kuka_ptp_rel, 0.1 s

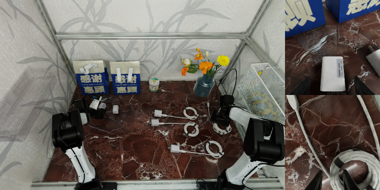R joints -10 101 61 -31 6 18, 367 -386 34, 30 -16 -94, -48 -88 -1, 35. L joints 18 114 56 13 30 26, 469 362 22, 73 -30 -62, -38 -93 0, 72. Camera -111 84 875, 63 -1 -77, 0 -100 1

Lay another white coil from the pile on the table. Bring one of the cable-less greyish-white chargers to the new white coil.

R: PTP_REL {A1 0.07, A2 0.06, A3 -0.11, A4 0.19, A5 0.02, A6 0.08}
R: GRIP(36.5)
L: PTP_REL {A1 -0.02, A2 -0.03, A3 -0.05, A4 -0.01, A5 -0.02, A6 -0.02}
L: GRIP(72.3)
